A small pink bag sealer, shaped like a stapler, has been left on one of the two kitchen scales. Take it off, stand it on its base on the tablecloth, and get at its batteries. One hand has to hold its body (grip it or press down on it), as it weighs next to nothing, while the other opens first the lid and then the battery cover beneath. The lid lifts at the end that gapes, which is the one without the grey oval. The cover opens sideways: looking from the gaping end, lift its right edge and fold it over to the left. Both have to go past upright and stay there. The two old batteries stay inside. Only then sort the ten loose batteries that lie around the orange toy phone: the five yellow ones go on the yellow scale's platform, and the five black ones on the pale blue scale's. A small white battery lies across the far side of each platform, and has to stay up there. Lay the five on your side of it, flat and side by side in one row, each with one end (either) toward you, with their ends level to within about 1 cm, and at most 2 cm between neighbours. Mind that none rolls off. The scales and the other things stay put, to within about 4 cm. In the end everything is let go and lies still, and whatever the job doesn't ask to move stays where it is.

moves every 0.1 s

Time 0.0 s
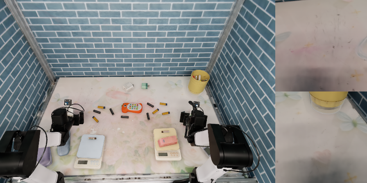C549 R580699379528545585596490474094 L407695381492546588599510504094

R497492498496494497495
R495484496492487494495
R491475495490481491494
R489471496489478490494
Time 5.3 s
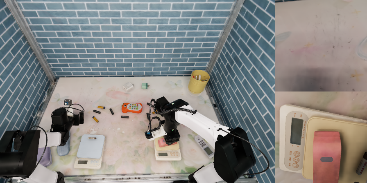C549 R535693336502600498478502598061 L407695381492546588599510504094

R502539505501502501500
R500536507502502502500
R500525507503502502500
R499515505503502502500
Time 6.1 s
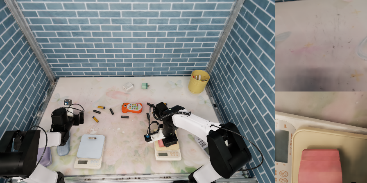C549 R535703338501600500479500598054 L407695381492546588599510504094

R503504498500501500494
R501502499500501500494
R501501499500501500494
R500500500500501500494
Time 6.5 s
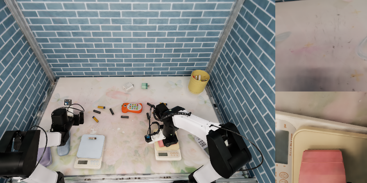C549 R536703338501600500480500598046 L407695381492546588599510504094

R500500499500500500494
R500500500500500500494
R500500499500500500494
R500500500500500500494
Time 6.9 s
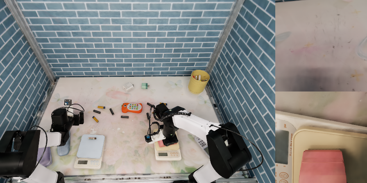C549 R536704338501600500480500598038 L407695381492546588599510504094

R500499500500500500494
R500499500500500500494
R500499500500500500494
R500499500500500500495
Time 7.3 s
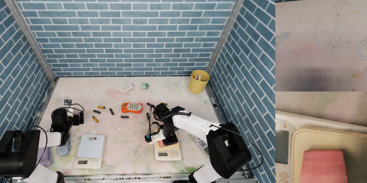C549 R536704338501600500480500598035 L407695381492546588599510504094

R500499500500500500495
R500499500500500500507
hold
R500487500
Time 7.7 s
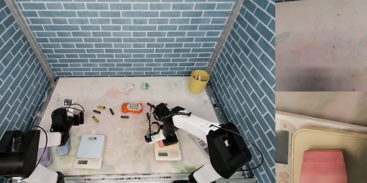C549 R536704337501600500480500598035 L407695381492546588599510504094

R500474500
R497467501500507500500
R494465503501514501500
R488476502500521500500
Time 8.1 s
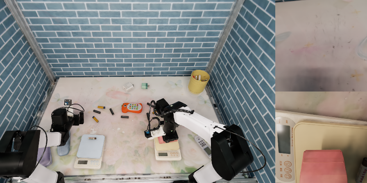C549 R535696339500600501488499599035 L407695381492546588599510504094

R484486501499525500500
R476493502499528500500 L510499492500500500460
R472498505499529500500 L520498485500500499460
R472499507499528500500 L530497476501500499477
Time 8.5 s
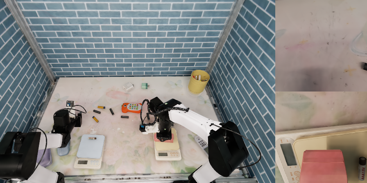C549 R528694339501600499512500599035 L411696378494547588600509502054

R474499508500526501500 L532493473
R477498507501524501500 L530493473502497499500
R477498507501522501500 L527494473501496498500
R476498507501521501500 L525496472500494498500
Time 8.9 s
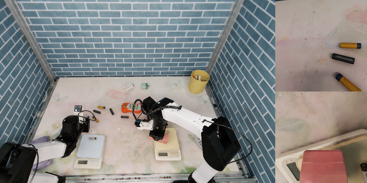C549 R522694340501600499534500594035 L425693370498545589600508498052

R475498508501521501500 L525498471500494499500
R476499508501521501500 L524499471500493499500
R476499507501521501500 L522500470500493500500
R476499507500521501500 L520499471500492500500
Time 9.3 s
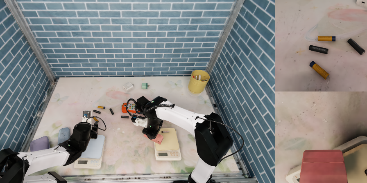C549 R517694342501600499550500587035 L436692362500545589600507496052

R475499507500520501500 L520498471500492500500
R475499507500520501500 L519497472500491499500
R475499506501520501500 L521494474501491499500
R475499506500520501500 L522490476503491498500
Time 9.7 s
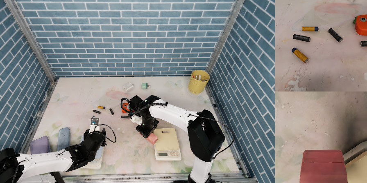C549 R510694344501600499566500575035 L448693352501546589600507495052

R475499506500521501500 L522492476502491499500
R475499506500521501500 L521495475502491500500
R477501505500520501500 L520495475502492500500
R478502504500520501500 L520494474503492501500
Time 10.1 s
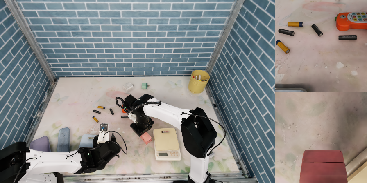C549 R503695345501600499581499559035 L461691342502546589600504496052

R479503504500520501500 L519494475503492501500
R481505504501520500500 L520494475503492501500
R482507504501520501500 L519494475503493501500
R483509504501520501500 L519494475504494502500
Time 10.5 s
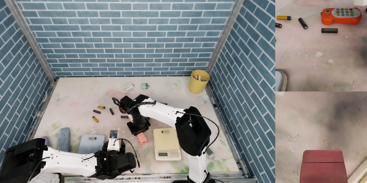C549 R500696346502600499589499545035 L472691335501546589600502498052

R485513505501520501500 L520498477504494502500
R486515506502520502500 L521502479505495502500
R487516506502520502500 L521505481505495502500
R489519504502520502500 L519512485505496502500
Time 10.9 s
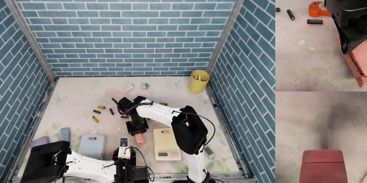C549 R498700347502600499597499524035 L485694326500546589600500500052

R492523502501519501500 L518515490505497502500
R494523500501517500500 L515516494505498503500
R493520501501513500500 L512512497505498503500
R493517501501509501500 L510509499505499502500
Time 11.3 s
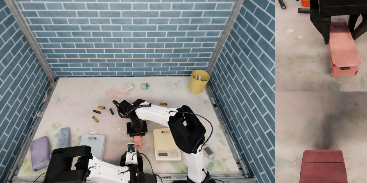C549 R498705346502600498600498507035 L492701324498546589600499502052

R493516501501506501500 L507507500505499502500
R494515501501503501500 L504506501505500503500
R495514501 L505504501505500503500
R495513500 L505502501505501502500
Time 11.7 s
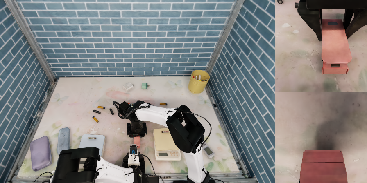C549 R497708347501600499600499503035 L494705324498546589600499503052

R495512500501501500500 L505501501505501502500
R495512500 L504502501505501502500
R496512500 L504503501505501503500
R496512500 L503502501505501504500
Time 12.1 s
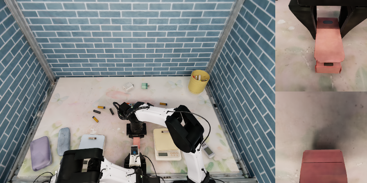C549 R497710347501600499600499502035 L495708324498546589600498503052

R497510499 L502498501505501504500
R496508499 L501495501505501504500
R497507499 L500494501505501504500
R496506499 L499495501505501504500
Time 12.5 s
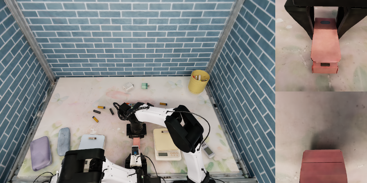C549 R497711347501600499600499501035 L496708324498546589600497503052

R497506499 L498495501505501504500
R498505500 L498496501504501504500
R499504500 L497497501503500504500
L497498501502500503500
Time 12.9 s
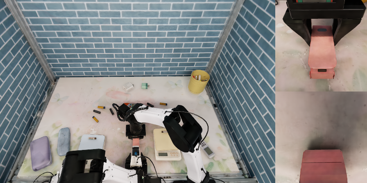C549 R496712346501600499600499502035 L496707324498542591600499503052

L498500500
L498500500
hold
hold
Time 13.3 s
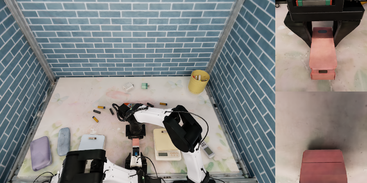C549 R496712346501600499600499502035 L496707324498541591600501502052

hold
L500510505
R501499501 L501518510
L501524516
L500524521
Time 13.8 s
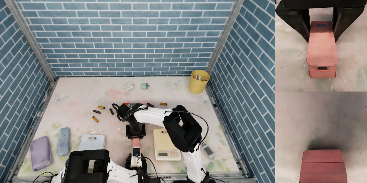C549 R496712347501600499600499502035 L496712326497541591600503502052

L501516526
L504508526
L506504518499501497500
L506502509499501497500
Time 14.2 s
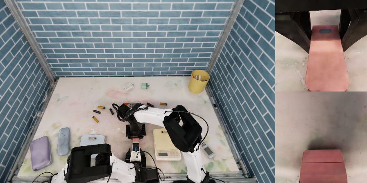C549 R496712347501600499600499502035 L495714333496540591600503503052

L505502503499501498500
L503503502
L502503502
L502503502
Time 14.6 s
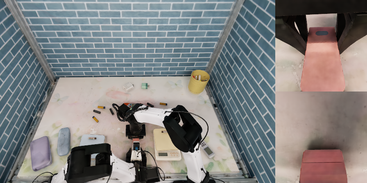C549 R496712347501600499600499502035 L496714333497540591600502502052

L501503501498500498460
L500503500498500499460
L499503500498500499467
L499503500498500500469
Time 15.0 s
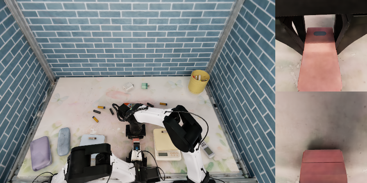C549 R496712347501600499600499502035 L496714333498540592600501502032

L498503500498500500469
L498503500498500500469
R499497500 L498504500
R499495500 L499504499
